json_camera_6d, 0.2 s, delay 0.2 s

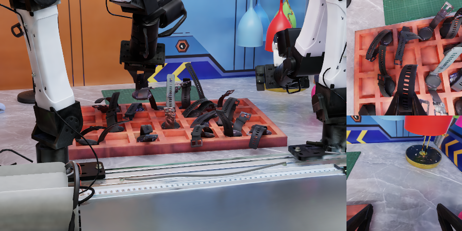R 289 -96 1590, -5 10 99, 100 -6 6, 96. L -79 -89 1357, -11 62 77, 99 7 9, 19. Camera 471, 0 -95 -30
{"right": {"position": [0.289, -0.096, 1.590], "rotation": [-0.065, -0.993, 0.100, 0.996, -0.059, 0.059], "gripper": 0.096}, "left": {"position": [-0.079, -0.089, 1.357], "rotation": [-0.003, -0.778, 0.628, 0.994, 0.068, 0.088], "gripper": 0.019}}

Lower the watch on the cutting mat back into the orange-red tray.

{"right": {"position": [0.289, -0.096, 1.590], "rotation": [-0.065, -0.993, 0.099, 0.997, -0.060, 0.057], "gripper": 0.096}, "left": {"position": [-0.080, -0.063, 1.399], "rotation": [-0.055, -0.794, 0.605, 0.987, 0.049, 0.154], "gripper": 0.014}}
